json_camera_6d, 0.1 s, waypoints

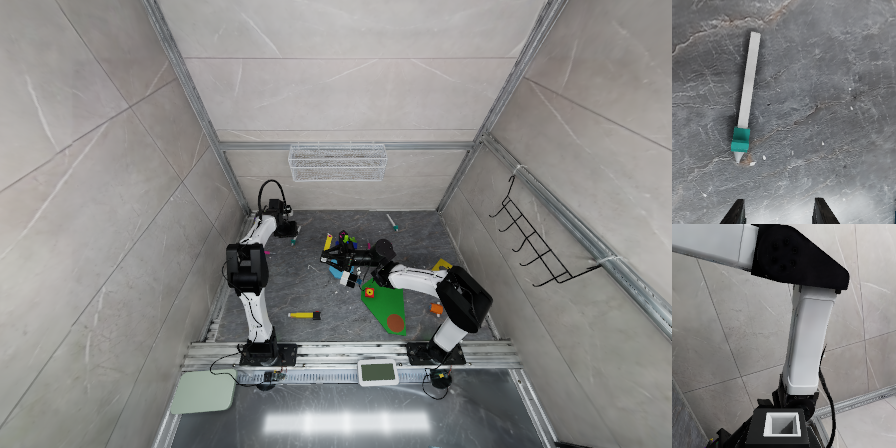R -35 110 688, -98 -6 -19, 16 -80 -58, 27. L -210 46 997, 23 29 93, 97 -8 -21, 37. Camera 910, 0 -65 -76
{"right": {"position": [-0.035, 0.110, 0.688], "rotation": [0.115, 0.601, -0.791, 0.158, -0.797, -0.583], "gripper": 0.027}, "left": {"position": [-0.210, 0.046, 0.997], "rotation": [-0.010, -0.954, 0.299, 0.974, -0.078, -0.215], "gripper": 0.037}}

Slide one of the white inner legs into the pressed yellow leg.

{"right": {"position": [-0.035, 0.109, 0.688], "rotation": [0.109, 0.602, -0.791, 0.155, -0.796, -0.585], "gripper": 0.000}, "left": {"position": [-0.228, 0.063, 1.031], "rotation": [0.172, -0.890, 0.423, 0.982, 0.122, -0.143], "gripper": 0.036}}
